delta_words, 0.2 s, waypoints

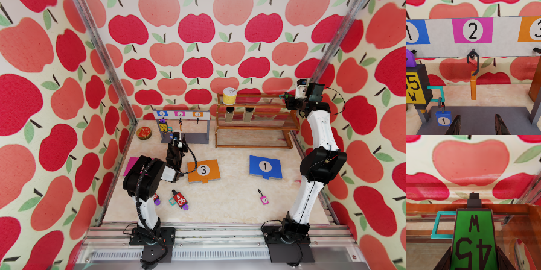R 481 579 724, 2 52 85, 100 -1 -2, 44. L -129 723 593, 4 0 100, 100 0 -4, 35. Camera 889, 0 77 64, 100 0 0

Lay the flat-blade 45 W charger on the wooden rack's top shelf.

R right 1 up 8 away 2 tipaway 1 close 44 L right 0 close 1
